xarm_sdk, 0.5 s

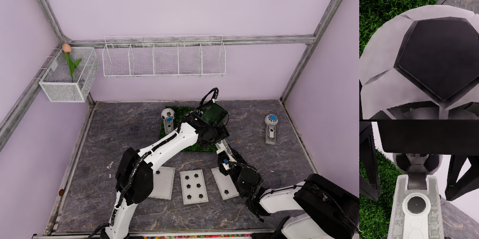R 319 -125 147, 97 25 -5, 24 -82 52, 47. L 366 -93 167, 38 -40 -83, 23 -83 50, 74. Camera -120 67 878, 64 -1 -77, -2 -100 -1
right.set_servo_cartesian([319.4, -125.2, 146.7, 95.3, -58.5, 100.3])
right.set_gripper_position(424)
left.set_servo_cartesian([366.3, -93.3, 167.2, 148.9, -13.2, 23.4])
left.set_gripper_position(671)

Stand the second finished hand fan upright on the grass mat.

right.set_servo_cartesian([319.4, -125.2, 146.4, 95.3, -58.5, 100.2])
right.set_gripper_position(12)
left.set_servo_cartesian([371.4, -98.2, 165.4, 148.3, -13.6, 24.0])
left.set_gripper_position(669)
